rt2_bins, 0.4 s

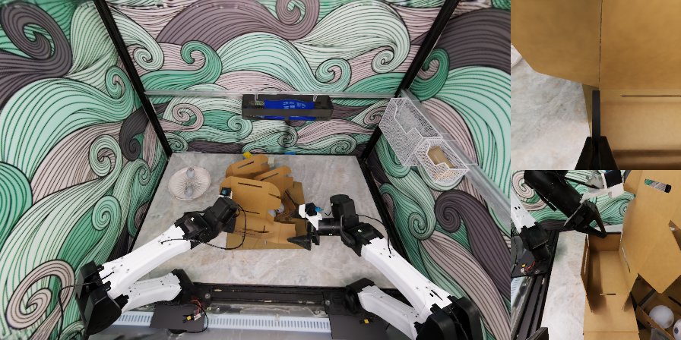R 193 -79 197, 13 91 -40, 98 -17 -5, 92. L 241 160 170, 65 -9 -76, -16 -99 -1, 6. Camera -139 30 882, 65 4 -76, 5 -100 -1

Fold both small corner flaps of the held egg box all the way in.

0 130 134 117 128 128 128 0 128 133 126 128 127 126 251
